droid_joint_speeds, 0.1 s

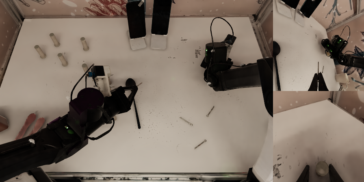R joints 10 123 58 28 34 24, 500 -306 27, 75 -43 -51, -50 -86 0, 35. L joints -43 74 24 33 0 -58, 281 44 164, 70 -65 -31, -16 -57 81, 2. Camera 9 30 700, 44 1 -90, 1 -100 -1

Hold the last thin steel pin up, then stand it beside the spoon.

[0.00, -0.01, -0.01, 0.01, 0.00, 0.00, 0.62, 0.00, 0.00, 0.00, 0.00, 0.00, 0.00, 1.00]
